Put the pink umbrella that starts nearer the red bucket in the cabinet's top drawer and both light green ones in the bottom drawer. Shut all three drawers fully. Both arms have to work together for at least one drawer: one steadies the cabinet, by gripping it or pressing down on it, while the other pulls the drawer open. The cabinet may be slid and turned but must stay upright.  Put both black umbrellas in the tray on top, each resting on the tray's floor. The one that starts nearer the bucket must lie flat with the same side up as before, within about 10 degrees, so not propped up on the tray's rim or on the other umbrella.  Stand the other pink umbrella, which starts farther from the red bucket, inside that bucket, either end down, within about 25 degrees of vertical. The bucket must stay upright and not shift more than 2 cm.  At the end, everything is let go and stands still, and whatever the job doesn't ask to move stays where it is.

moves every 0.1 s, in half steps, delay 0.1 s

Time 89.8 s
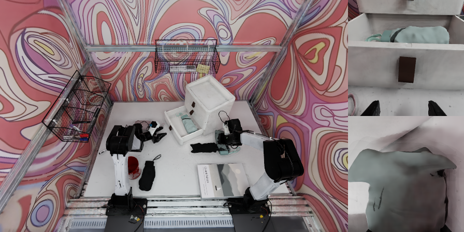C551 R576718377485589542598517498050 L483712391586518547548499412047

hold
R502468497503500500490
R505434494507500500490
R507402488
R508376486507500500490
R495372486509498502490
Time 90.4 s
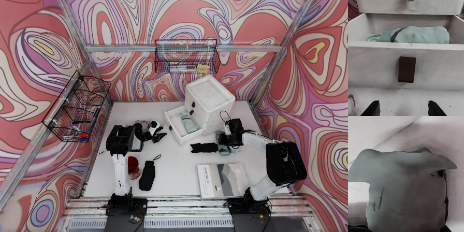C551 R576711374485590541598517498050 L483712391586518547548499412047

R484382481509496502490
R449410447506490502490
R414428424506484502490
R381436412508482503490
R372444410506484505490
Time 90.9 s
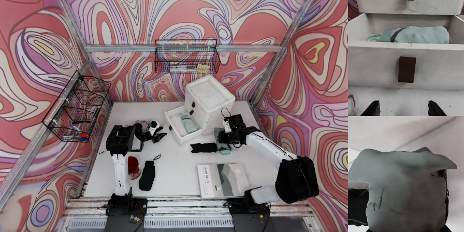C551 R563696364480588542598518509049 L483712391586518547548499412047

R371458439503490502490
R368466470500496500490
R365456522503500502490
R357446558509502504490
R375448594512498507490
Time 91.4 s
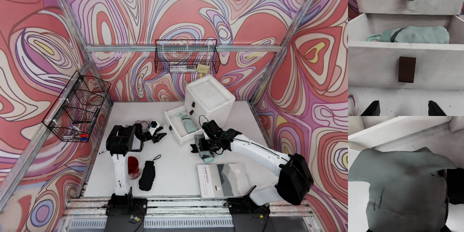C551 R536694355476590535596517521049 L483712391586518547548499412047

R391454613514494508490
R415468638512488507490
R428478654514480505490
R441482660514474505490
R443482654514470505490
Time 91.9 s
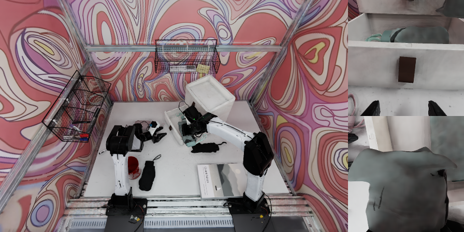C551 R515694384472588537594518528049 L483712391586518547548499412047

R447476625511470506490
R452474599509472504490
R468472561508478503490
R479472539505482504490
R491474516503488502490
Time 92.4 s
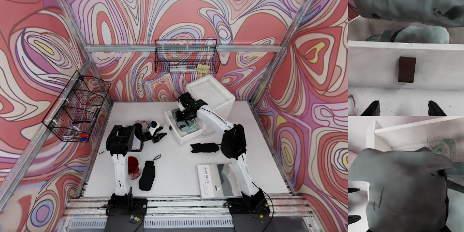C551 R507695405467587537590518539049 L483712391586518547548499412047

R494470508503492502490
R498470503503494502490
R496468505505494504490
R495468506506496505490
R494470508506496505490
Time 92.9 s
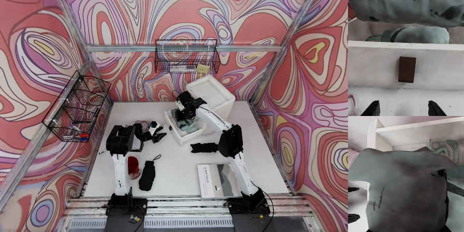C551 R506695405467588534589517542049 L483712391586518547548499412047

R496470509508498506490
R496476509506498505490
R499486504
R499488504
R498488503
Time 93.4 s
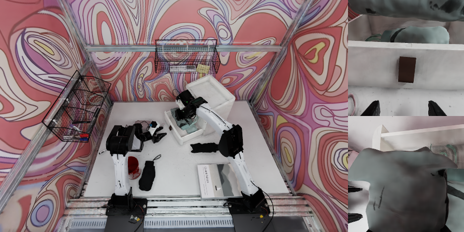C551 R506693406465587535588518543049 L483712391586518547548499412047

R496488502
R498488503
R498488503
R498490503
R499490502
R499492502
R500494500
R500494497
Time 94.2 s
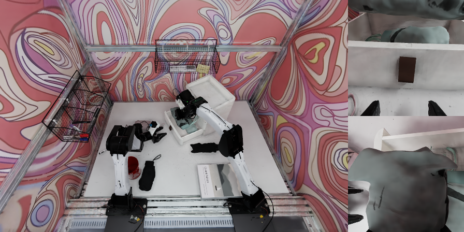C551 R506692407464586536588518544049 L483712391586518547548499412047

R500496497
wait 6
R503520500497500498490
R504542501494500498490
R504570501489498494490
R506590499486498492490
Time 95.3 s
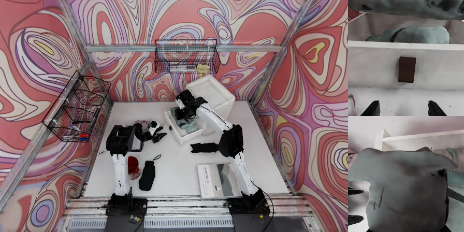C551 R505694406464586536588518544049 L483712391586518547548499412047

R500600500488498493490
R498624499486498492490
R495638494484498491490
R490632493486498492490
R489604494489498494490
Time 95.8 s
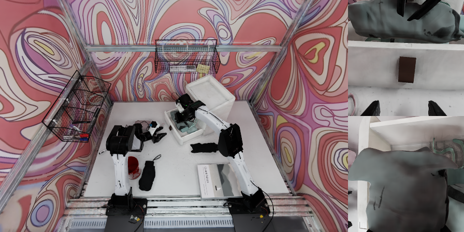C551 R505703406465588533588519543049 L483712391586518547548499412047

R495578496491500496490
R497562498494500495490
R499558494492500494490
R502560491490500493514
R503562490489500494514
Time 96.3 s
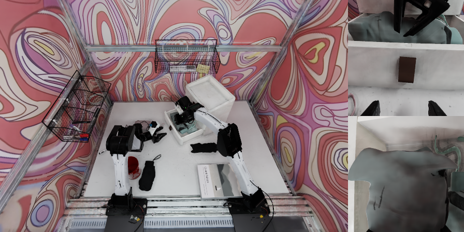C551 R505707407465587534588519544050 L483712391586518547548499412047

R503558490490500493512
R504550488490500493500
R505538486490500493500
R505528486492500494500
R503512490495500496500
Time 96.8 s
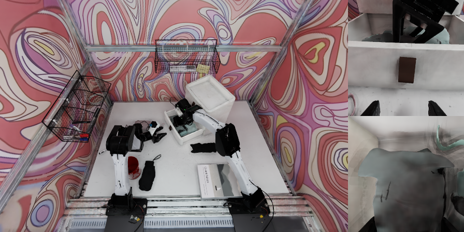C551 R504714407467589531588518543061 L483712391586518547548499412047

R503498492
R504498495
R504498495
R504496495
R502496497
R501496498
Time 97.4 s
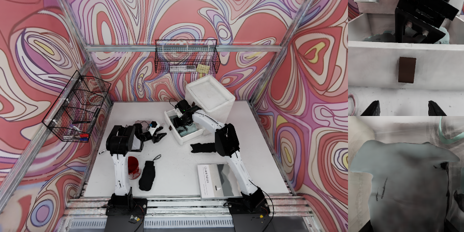C551 R505715406467589530588518543061 L483712391586518547548499412047

R501494498
R500494500
R500494500
R500492500
R500492500
R500494500
R499442502506500505500
R499392502513500510500
R500356500517500510500
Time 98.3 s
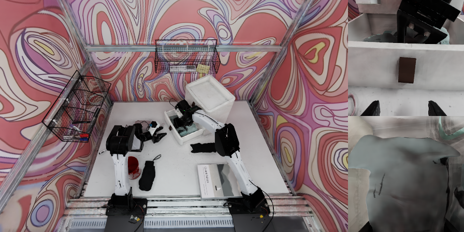C551 R506714405468590529589518543061 L483712391586518547548499412047

R499332502520500513500
R503340492523500512500
R510360480523502509500
R531390441530506507513
R546408412538512506513
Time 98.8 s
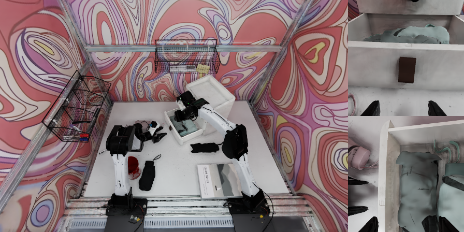C551 R508688399463585537588518545067 L483712391586518547548499412047

R556412394550514507518
R547390410562518514512
R551378428564518518510
R563380435557520517500
R582388439546520515500
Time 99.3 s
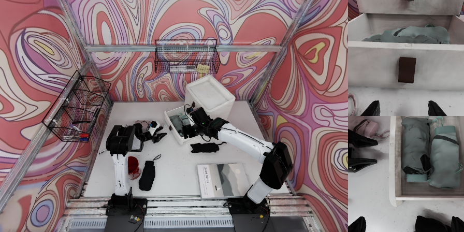C551 R522676369465575556589509544088 L483712391586518547548499412047

R595398436542518511500
R596416441541518508500
R595434446541518505500
R575454463535518503500
R560464480532516501500
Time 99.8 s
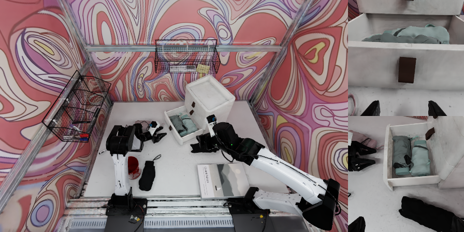C551 R539663353465560572592505540088 L483712391586518547548499412047

R530478503521514498500
R512490517512510497500
R501490523510508497500
R497490520508506499500
R499484519509504502500
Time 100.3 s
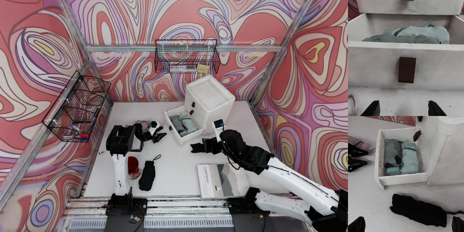C551 R545662350469556577593501536088 L483712391586518547548499412047

R497484518509504502500
R497484518509504502500
R497484518509504502500
R498484516509504502500
R499486512506502502500
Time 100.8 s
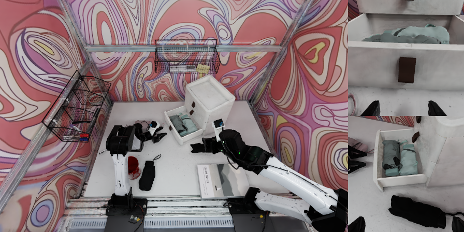C551 R544662351470555578594501535088 L483712391586518547548499412047

R497488508
R498492503
R499494502
R500494500
R500492500
